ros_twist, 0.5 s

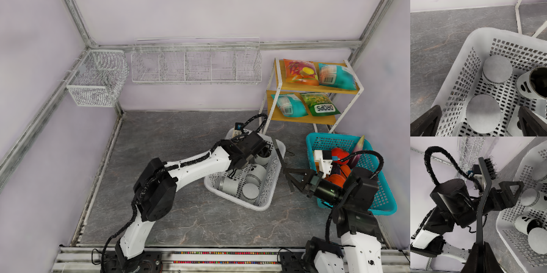R 212 -208 267, 61 79 -12, 22 -31 -93, 8. L 376 -68 153, 70 -6 -71, -9 -100 -1, 89. Camera -120 39 852, 63 2 -78, 1 -100 -2

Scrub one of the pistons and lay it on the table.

right_twist: {linear: {x: 0.000, y: 0.000, z: 0.000}, angular: {x: -0.01, y: -0.01, z: 0.00}}
right_gripper: {position: 0.000}
left_twist: {linear: {x: 0.002, y: 0.001, z: 0.002}, angular: {x: 0.00, y: -0.02, z: 0.01}}
left_gripper: {position: 0.088}
